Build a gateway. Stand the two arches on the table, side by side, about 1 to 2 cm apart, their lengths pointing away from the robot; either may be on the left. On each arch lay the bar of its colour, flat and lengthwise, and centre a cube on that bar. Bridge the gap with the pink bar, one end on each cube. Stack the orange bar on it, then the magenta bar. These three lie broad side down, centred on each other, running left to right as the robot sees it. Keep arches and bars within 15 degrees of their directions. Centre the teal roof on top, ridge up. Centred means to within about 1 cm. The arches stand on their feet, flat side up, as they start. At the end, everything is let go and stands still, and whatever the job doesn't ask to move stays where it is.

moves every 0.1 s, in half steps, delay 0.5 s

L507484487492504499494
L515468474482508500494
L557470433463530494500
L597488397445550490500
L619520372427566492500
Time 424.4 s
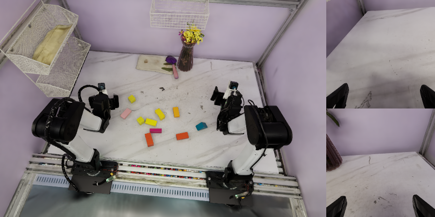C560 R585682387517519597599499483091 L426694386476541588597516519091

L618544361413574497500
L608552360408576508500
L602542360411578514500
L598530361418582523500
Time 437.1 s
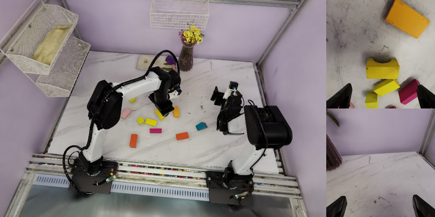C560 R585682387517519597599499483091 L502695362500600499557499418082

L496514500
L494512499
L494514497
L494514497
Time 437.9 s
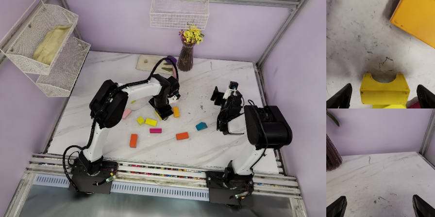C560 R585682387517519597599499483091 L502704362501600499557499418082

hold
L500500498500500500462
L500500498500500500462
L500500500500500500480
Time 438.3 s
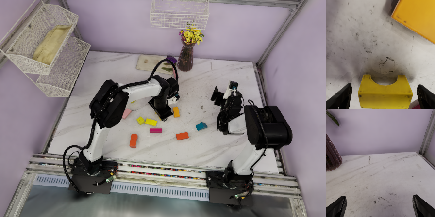C560 R585682387517519597599499483091 L501706362500600499557499418082

L500500500500500500488
L500500500500500500488
L500498500500500500488
L495464494498502502490
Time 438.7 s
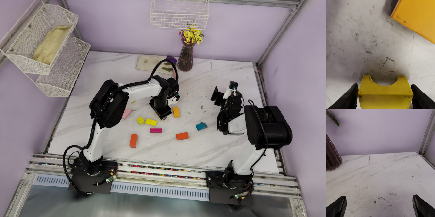C560 R585682387517519597599499483091 L501706362500600499556500417061

L491428489496504504490
L469386473498516502490
L453354459502526498490
L418360428504538496490
L391384405504544496490
L369430385500550500490
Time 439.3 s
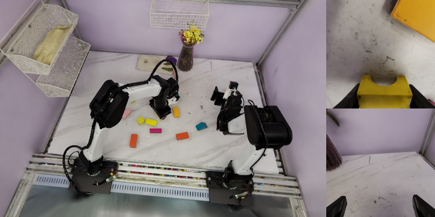C560 R585682387517519597599499483091 L501705361498600498556499417057

L369458385500554500490
L376486391502556498490
L380500396504556496490
L394534409506554495490
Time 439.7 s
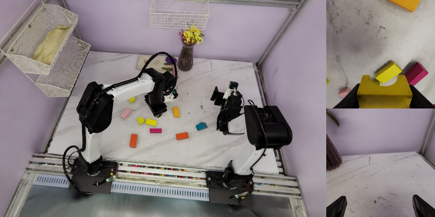C560 R585682387517519597599499483091 L491686353500600500543500410057

L407562422507552493490
L438582446504544496490
L465586470502536498490
L496554498504524496490
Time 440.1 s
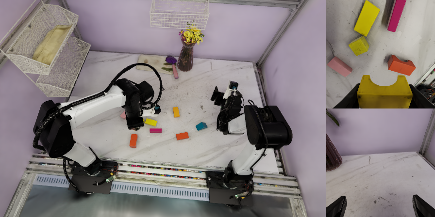C560 R585682387517519597599499483091 L471683335498600499522499403057

L511522513507514493490
L516500518509506491490
L513496513505504493490
L509496507504502496490
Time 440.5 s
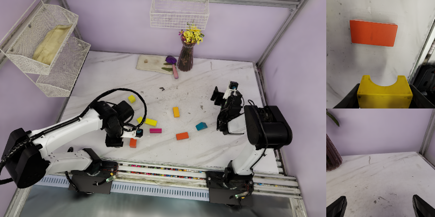C560 R585682387517519597599499483091 L453694320497600497500497400057

L506496503
L504496504
L504496502
L504496502
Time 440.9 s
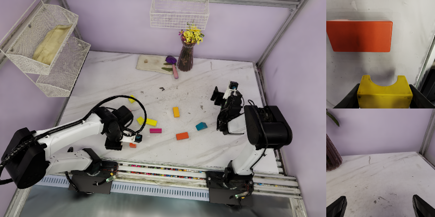C560 R585682387517519597599499483091 L453700320498600498492498400057

L502496502
L502496502
L502496502
L502496502
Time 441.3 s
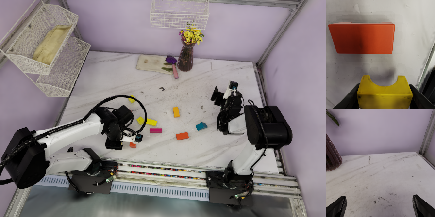C560 R585682387517519597599499483091 L453700321498600499491499400057

hold
hold
hold
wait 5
L518504514
